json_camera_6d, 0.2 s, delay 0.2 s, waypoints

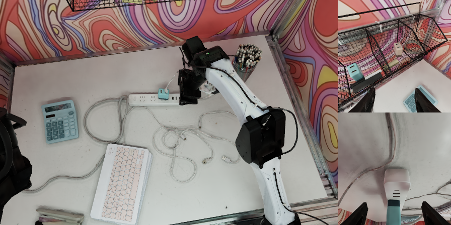R 45 -71 806, -35 33 87, 2 94 -35, 78. L -416 48 442, -84 -26 47, 44 -83 33, 57. Camera 792, 0 -35 -94
{"right": {"position": [0.045, -0.071, 0.806], "rotation": [0.936, 0.106, 0.335, 0.019, 0.936, -0.350], "gripper": 0.078}, "left": {"position": [-0.416, 0.048, 0.442], "rotation": [-0.304, -0.489, -0.817, 0.440, -0.833, 0.335], "gripper": 0.057}}

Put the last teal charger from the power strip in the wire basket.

{"right": {"position": [0.029, -0.053, 0.850], "rotation": [0.952, 0.059, 0.299, 0.058, 0.929, -0.366], "gripper": 0.078}, "left": {"position": [-0.336, 0.005, 0.523], "rotation": [-0.165, -0.597, -0.785, 0.896, -0.424, 0.134], "gripper": 0.057}}
